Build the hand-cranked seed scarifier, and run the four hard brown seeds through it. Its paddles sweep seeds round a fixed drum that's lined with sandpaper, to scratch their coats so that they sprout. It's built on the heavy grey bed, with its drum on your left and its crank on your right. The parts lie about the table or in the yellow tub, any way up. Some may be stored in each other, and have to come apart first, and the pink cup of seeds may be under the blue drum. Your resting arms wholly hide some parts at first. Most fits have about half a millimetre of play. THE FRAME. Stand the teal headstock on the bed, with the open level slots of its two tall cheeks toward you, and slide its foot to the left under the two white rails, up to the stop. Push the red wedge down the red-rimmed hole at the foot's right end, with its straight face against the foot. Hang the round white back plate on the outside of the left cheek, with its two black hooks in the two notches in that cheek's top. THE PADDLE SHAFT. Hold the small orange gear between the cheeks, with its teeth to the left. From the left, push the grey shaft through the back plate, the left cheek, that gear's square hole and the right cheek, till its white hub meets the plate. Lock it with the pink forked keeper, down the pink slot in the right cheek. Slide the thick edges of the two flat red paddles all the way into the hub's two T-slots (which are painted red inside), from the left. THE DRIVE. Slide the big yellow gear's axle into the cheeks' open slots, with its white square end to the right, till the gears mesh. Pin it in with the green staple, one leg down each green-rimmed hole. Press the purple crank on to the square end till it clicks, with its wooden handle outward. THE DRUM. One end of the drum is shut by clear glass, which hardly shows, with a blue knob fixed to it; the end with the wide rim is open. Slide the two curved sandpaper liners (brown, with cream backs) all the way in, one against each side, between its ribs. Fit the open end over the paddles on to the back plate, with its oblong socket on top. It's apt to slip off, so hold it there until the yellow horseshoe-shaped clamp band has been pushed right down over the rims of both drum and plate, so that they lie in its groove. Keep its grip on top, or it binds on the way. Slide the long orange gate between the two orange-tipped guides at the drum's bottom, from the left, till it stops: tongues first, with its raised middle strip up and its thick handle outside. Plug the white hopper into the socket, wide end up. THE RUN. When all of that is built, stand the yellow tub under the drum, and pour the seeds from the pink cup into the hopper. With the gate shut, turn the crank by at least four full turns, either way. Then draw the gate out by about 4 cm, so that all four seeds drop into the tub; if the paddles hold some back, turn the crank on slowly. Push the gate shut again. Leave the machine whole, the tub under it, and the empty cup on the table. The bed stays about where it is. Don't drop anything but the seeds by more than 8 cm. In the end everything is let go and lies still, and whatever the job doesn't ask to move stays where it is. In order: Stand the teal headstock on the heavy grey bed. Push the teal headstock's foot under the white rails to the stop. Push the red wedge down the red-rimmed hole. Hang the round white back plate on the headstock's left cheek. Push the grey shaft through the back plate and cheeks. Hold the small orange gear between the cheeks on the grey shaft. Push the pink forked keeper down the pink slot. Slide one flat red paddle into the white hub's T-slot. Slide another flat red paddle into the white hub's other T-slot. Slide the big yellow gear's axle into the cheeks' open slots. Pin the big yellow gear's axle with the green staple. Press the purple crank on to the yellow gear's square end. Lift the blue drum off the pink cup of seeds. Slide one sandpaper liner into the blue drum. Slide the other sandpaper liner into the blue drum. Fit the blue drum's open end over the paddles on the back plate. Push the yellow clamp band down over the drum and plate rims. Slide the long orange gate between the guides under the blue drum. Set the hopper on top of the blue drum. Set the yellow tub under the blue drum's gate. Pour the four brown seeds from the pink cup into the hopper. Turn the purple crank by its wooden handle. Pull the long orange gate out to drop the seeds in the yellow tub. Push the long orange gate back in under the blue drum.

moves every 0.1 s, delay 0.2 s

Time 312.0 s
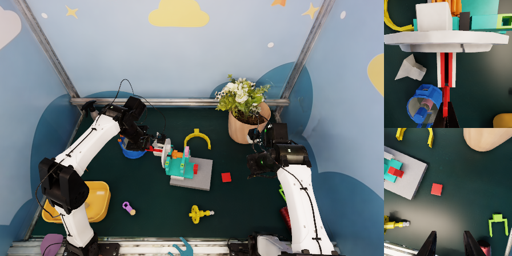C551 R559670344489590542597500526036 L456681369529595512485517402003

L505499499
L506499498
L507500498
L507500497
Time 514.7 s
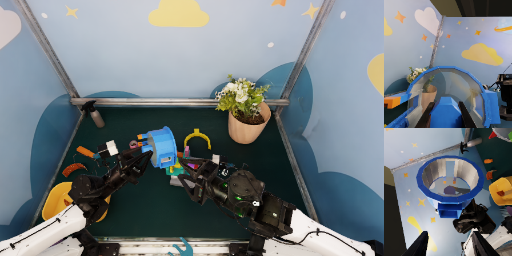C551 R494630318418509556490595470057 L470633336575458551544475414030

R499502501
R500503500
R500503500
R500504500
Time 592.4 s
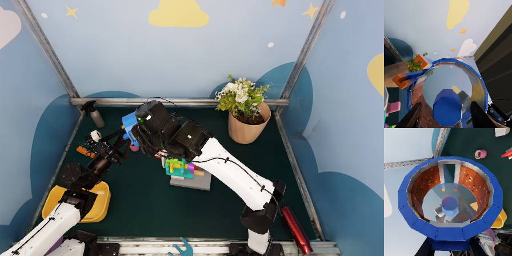C551 R458631348436557552538582457038 L447641355558474578488403477061

L500495503504498500500
L500495501503499500500
L500496500503499500500
L500496500
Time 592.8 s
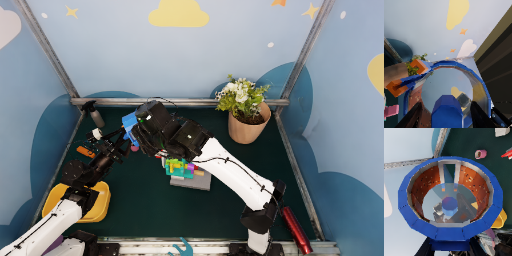C551 R458631348436557552538582457038 L448640357557474578488404476061

L500497500
L500498500
hold
hold
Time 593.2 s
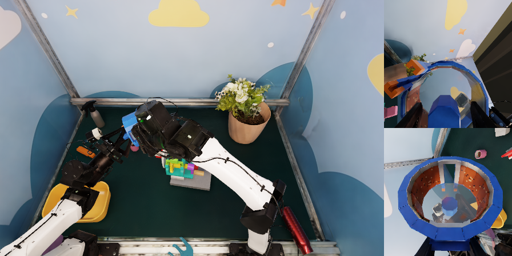C551 R458631348436557552538582457038 L448640357557473578488404475061

hold
hold
hold
hold
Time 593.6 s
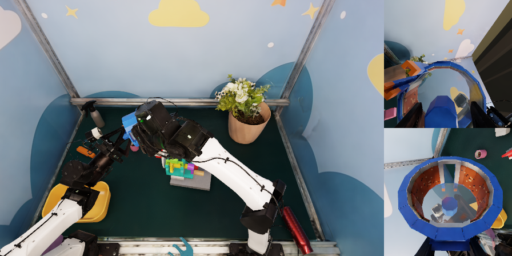C551 R458631348436557552538582457038 L448639357556472578489404473061

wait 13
L499504502
L497506503499499501500
L497505503
L498503501
hold
hold
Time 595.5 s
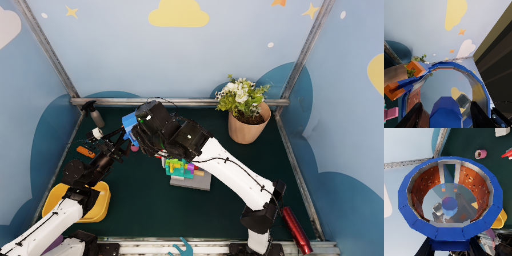C551 R458631348436557552538582457038 L448640357556473578489404474061

L498501500
L498501500
hold
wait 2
L498499500
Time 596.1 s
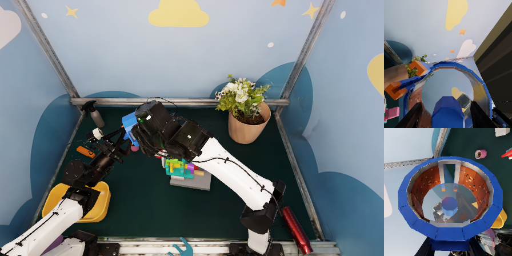C551 R458631348436557552538582457038 L448641357556473578489404475061

hold
hold
hold
hold
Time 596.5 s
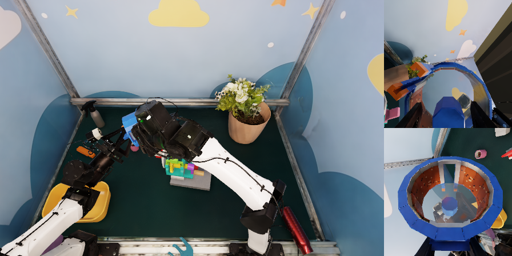C551 R458631348436557552538582457038 L448641357556473578490404474061

L500499500500500500460
L500499500500500500460
L500499500500500500460
L500500500499500500470
L500500500499500500471
